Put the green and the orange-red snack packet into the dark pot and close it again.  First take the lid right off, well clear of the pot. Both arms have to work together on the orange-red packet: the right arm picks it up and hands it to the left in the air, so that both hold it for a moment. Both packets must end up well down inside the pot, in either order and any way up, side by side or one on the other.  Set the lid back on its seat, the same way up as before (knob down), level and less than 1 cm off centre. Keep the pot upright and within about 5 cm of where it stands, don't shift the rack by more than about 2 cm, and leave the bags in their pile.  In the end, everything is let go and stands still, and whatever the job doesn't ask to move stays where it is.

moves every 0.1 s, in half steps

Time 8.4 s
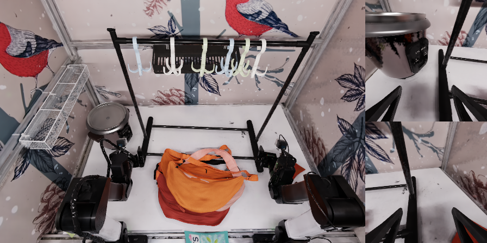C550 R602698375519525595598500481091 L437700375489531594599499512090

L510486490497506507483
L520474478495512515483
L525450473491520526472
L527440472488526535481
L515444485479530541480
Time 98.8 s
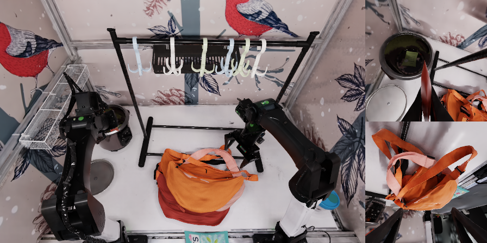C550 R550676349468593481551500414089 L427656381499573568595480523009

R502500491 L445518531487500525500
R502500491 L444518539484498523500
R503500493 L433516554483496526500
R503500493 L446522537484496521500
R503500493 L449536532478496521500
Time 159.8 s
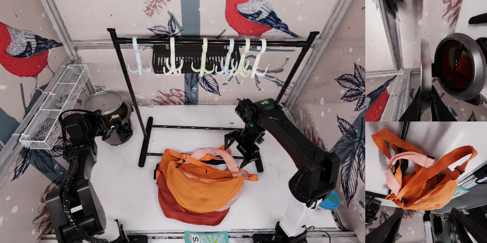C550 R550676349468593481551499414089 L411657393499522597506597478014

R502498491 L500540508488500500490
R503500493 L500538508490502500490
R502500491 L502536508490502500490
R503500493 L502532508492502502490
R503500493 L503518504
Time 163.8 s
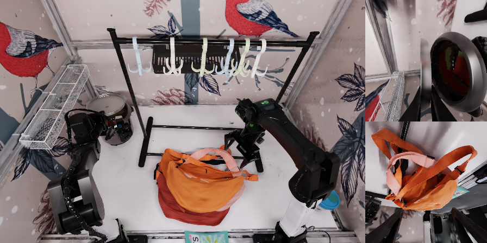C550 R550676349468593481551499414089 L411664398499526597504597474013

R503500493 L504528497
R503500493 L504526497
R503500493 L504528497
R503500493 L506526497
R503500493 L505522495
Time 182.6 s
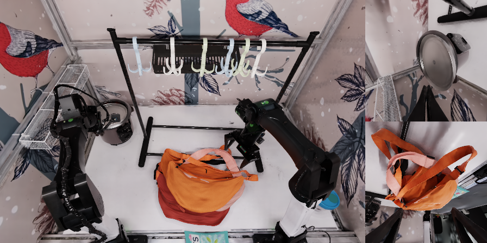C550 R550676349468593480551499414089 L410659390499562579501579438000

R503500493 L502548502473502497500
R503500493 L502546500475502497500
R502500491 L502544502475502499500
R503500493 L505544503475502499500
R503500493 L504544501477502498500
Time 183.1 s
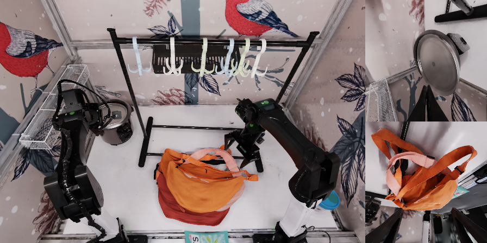C550 R550676349468593480551499414089 L410661394498568574501574432000

R503500493 L503542495479502498500
R503500493 L502540489481502498500
R503500493 L502536489483502497500
R503500493 L502534489485502497500
R502500491 L502534491485502497500
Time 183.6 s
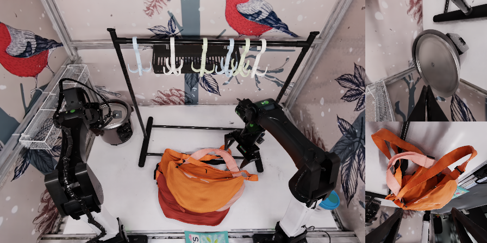C550 R550676349468593480551499414089 L410662394498570572501572430000

R502498491 L504534491485502497500
R503500493 L502530491487502498500
R503500493 L503518493492502500500
R503500493 L503508495
R503500493
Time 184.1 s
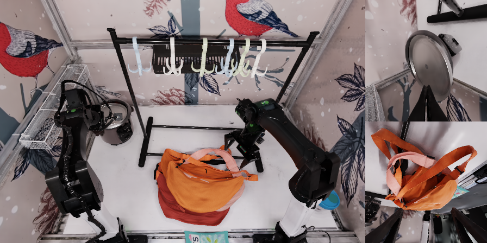C550 R550676349468593480551499414089 L410666393500574567502567426000

R503500493
R503500493
R503500493
R503498493
R503500493
R503500493
R502500491
R503500493
R503500493
R503500493
R503500493
R503500493
R503500493
R502500491
R503498493
R503498493 L499504504
R503498493 L499510506
R503498493 L498514511
R503498493 L498520513
R503498493 L498520513
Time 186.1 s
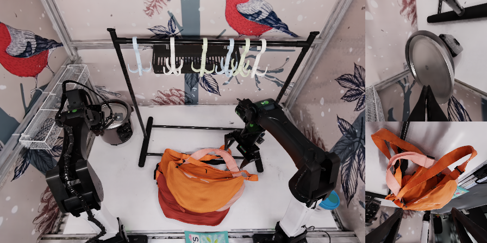C550 R550676349468593480551499414089 L410666394500573568501568427000

R503498493 L498522511
R503498493 L498520511
R503498493 L498516511
R503498493 L500516508
R503498493 L499516506
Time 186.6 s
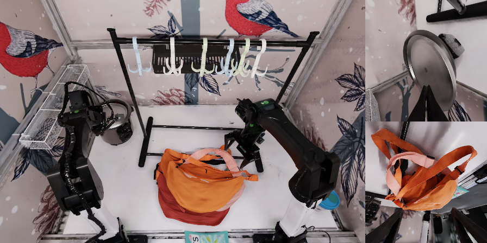C550 R550676349468593480551499414089 L410669396500574568500568426000

R502498491 L499516504
R502498491 L499516504
R503498493 L499514504
R503498493 L499516504
R503498493 L499516504
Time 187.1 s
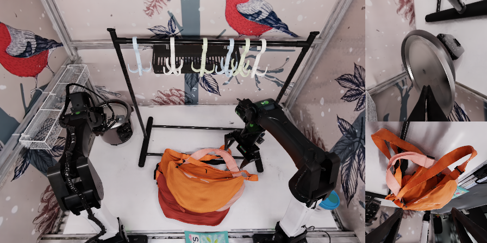C550 R550676349468593480551499414089 L411671396499574568500568426000

R503500493 L499516504
R503498493 L499516504
R503500493 L498516502
R503498493 L498516502
R503498493 L498518502
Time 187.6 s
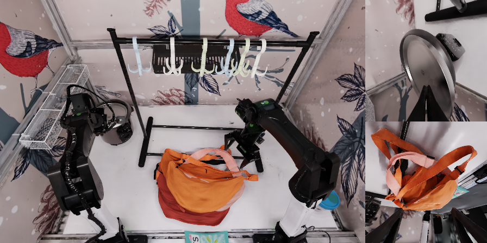C550 R550676349468593480551499414089 L410673396499573568500568427000

R503500493 L498520502
R502500491 L500522500
R502500491 L500524498
R502500491 L501526496495498497500
R503500493 L501528496493498495500
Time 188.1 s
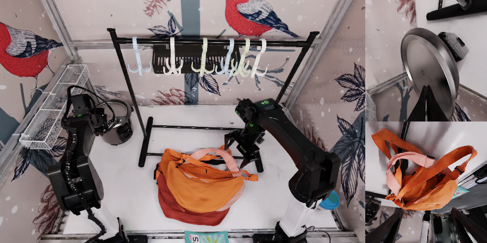C550 R550676349468593481551499414089 L410673398499571570499570429000

R503500493 L500500500500500500500
R503500493 L500500500
R502500491
R502500491
R503500493 L500504500
R503500493 L500506502
R503500493 L500510502
R503500493 L500512502
R503500493 L498516502
R503500493 L499518504
R503500493 L499520504
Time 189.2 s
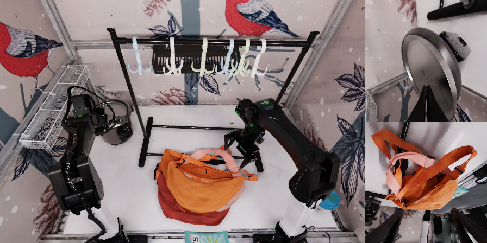C550 R550676349468593481551499414089 L410673398498570571499571430000

R503500493 L499522504
R503500493 L501526504
R503500493 L501526504
R503500493 L501528504
R503500493 L500530502
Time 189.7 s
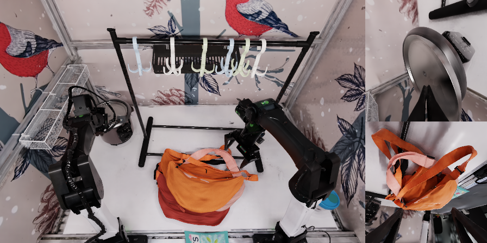C550 R550676349468593481551499414089 L410674400498569572498572431000

R502500491 L500532502493498497500
R502500491 L500532502493498497500
R503500493 L500534500493498497500
R503500493 L500536500493498497500
R503500493 L500536498491498496500
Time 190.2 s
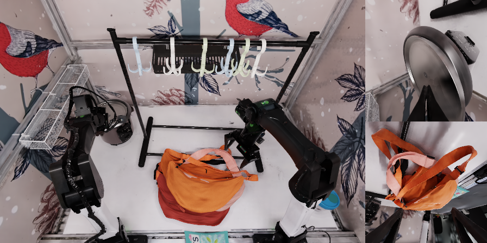C550 R550676349468593481551499414089 L410674401498568574497574432000

R503500493 L501534496491498496500
R503500493 L501534494489498496500
R503500493 L500534492489498496500
R503500493 L500534492489498496500
R503500493 L500534492489498496500
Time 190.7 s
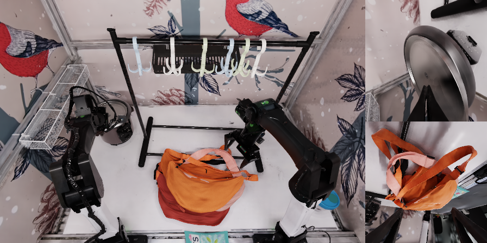C550 R550676349468593481551499414089 L410674402498567574497574433000

R503500493 L502534489489498494500
R503500493 L502534489489498494500
R503500493 L502534487489498494500
R502500491 L502532487489498496500
R503500493 L502532487487500496500
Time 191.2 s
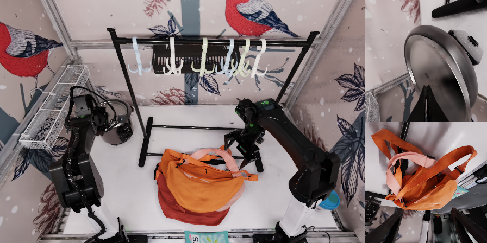C550 R550676349468593481551499414089 L410674402498567574498574433000

R503500493 L502532487487500496500
R503500493 L502532487487500496500
R502500491 L502532487487500496500
R503500493 L502532487487500496500
R503500493 L502532487487500496500
R502500491 L502532487487500496500
R502500491 L502532487487500496500
R503500493 L502532487487500496500
R503500493 L502532487487500496500
R503500493 L502532487487500496500
R503500493 L502532487487500496500
R503500493 L502532487487500496500
R503500493 L502532487487500496500
R503500493 L502532487487500496500
R503500493 L502526489489500496500
R503500493 L500520492491500498500
R503500493 L501514494494500499500
R503500493 L500506498498500498500
R503500493 L502500498
R503500493 L500492498
R503500493 L501486496495500495500
R503500493 L501478494493498493500
R503500493 L501474484493498493500
R502500491 L503472473495498495500
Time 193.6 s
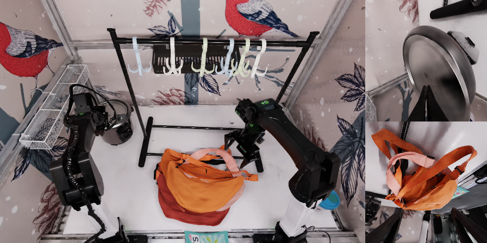C550 R550676349468593481551499414089 L410674402498570572499572430000

R502500491 L502470459
R503500493 L503470444
R503500493 L505468432497500496500
R503500493 L503468430
R503500493 L500470449
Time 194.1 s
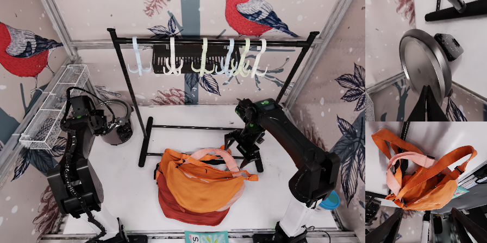C550 R550676349468593481551499414089 L410673394499572569501569428000

R503500493 L503472465
R503500493 L504478477
R503500493 L503482483504504501500
R503500493 L503486483506504501500
R503500493 L503490485504504501500
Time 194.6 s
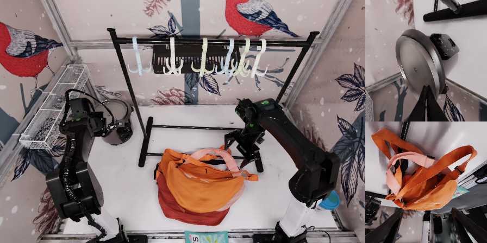C550 R550676349468593481551499414089 L411673392499572570501570428000

R503500493 L503494485
R502500491 L503498485
R503500493 L503504485
R503500493 L504508487
R503500493 L504512487
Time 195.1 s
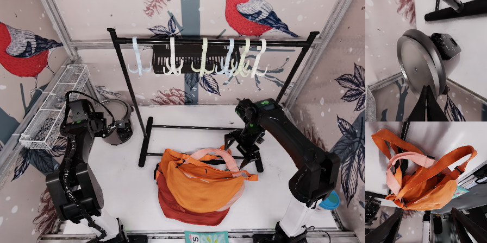C550 R550676349468593481551499414089 L411673392498570572501572430000

R503500493 L503516485
R503500493 L503518485495504497500
R503500493 L503520485495502497500
R503500493 L505522485493502497500
R503500493 L505524485491502498500
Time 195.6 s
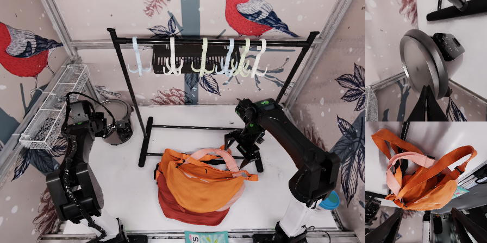C550 R550676349468593481551499414089 L411674393498568574500574432000

R502500491 L505524485491502496500
R503500493 L503530485489502496500
R503500493 L503532485489500496500
R503498493 L504534487489502496500
R503498493 L504536487489500496500
R503498493 L502538487489500496500
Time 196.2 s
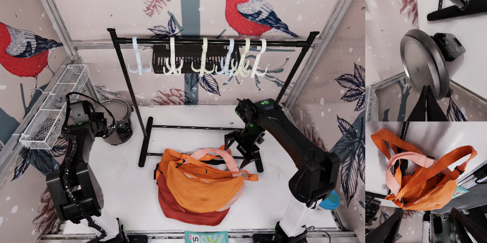C550 R550676349468593480551499414089 L410674394498567574499574433000

R503498493 L502538487487500496500
R503498493 L501538485487500494500
R503498493 L501538484487500494500
R503498493 L501538484485500495500
R503498493 L503538483485500495500
R503498493 L503538483485500495500
R503498493 L501538484487500494500
R503498493 L501538484487500494500
R503498493 L503538483485500495500
R503498493 L503538483485500495500
R503498493 L502538481485500495500
R503498493 L501536482485500495500
R503498493 L501538484485500495500
R503498493 L501536484485500495500
R503498493 L503536483487500496500
R501498494 L501536484487500496500
R503498493 L501536482485500495500
R503498493 L502538481485500495500
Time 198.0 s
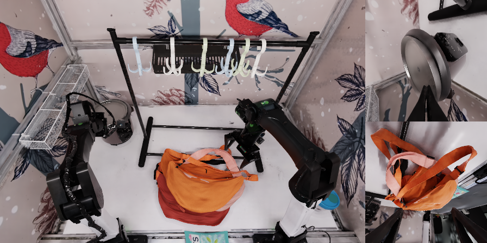C550 R550676349468593480551499414089 L410674395498566575499575434000

R503498493 L502538481485500495500
R503498493 L502536481485500495500
R503498493 L501536482485500495500
R503498493 L501536482485500495500
R503498493 L501536484487500494500
R503498493 L503536483485500495500
R502500491 L503536483485500495500
R502500491 L502536481485500495500
R502500491 L501536484485500497500
R502500491 L501530485489500496500
R502500491 L500522490491500498500
R502500491 L500516492493500497500
R502500491 L501510494496500499500
R502500491 L499502496
R503500493 L499496496
R502500491 L499490496
R502500491 L499484494495500497500
R502500491 L499480486493500497500
R503500493 L500478480493500497500
